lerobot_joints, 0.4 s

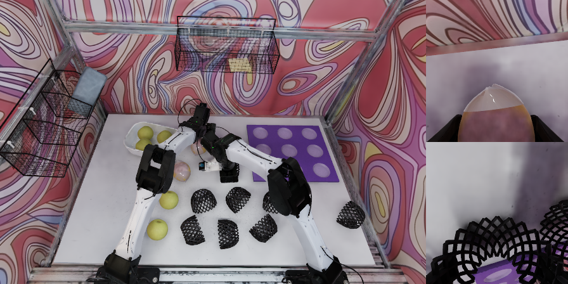R joints 41 137 115 -64 21 -51, 403 -38 44, 29 -23 -93, 96 5 29, 89. L joints -21 149 125 -22 -9 -9, 625 87 41, 69 -11 -71, -14 -99 1, 75. Camera -121 54 886, 62 -2 -78, 1 -100 3
{"right_j1.pos": 40.8, "right_j2.pos": 136.6, "right_j3.pos": 115.0, "right_j4.pos": -64.1, "right_j5.pos": 20.6, "right_j6.pos": -50.6, "right_grip.pos": 93, "left_j1.pos": -21.4, "left_j2.pos": 149.4, "left_j3.pos": 125.2, "left_j4.pos": -21.9, "left_j5.pos": -8.6, "left_j6.pos": -9.3, "left_grip.pos": 79}

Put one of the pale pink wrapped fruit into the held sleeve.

{"right_j1.pos": 40.6, "right_j2.pos": 133.6, "right_j3.pos": 114.9, "right_j4.pos": -66.1, "right_j5.pos": 19.5, "right_j6.pos": -50.6, "right_grip.pos": 82, "left_j1.pos": -21.8, "left_j2.pos": 146.5, "left_j3.pos": 123.4, "left_j4.pos": -23.4, "left_j5.pos": -7.9, "left_j6.pos": -8.3, "left_grip.pos": 75}
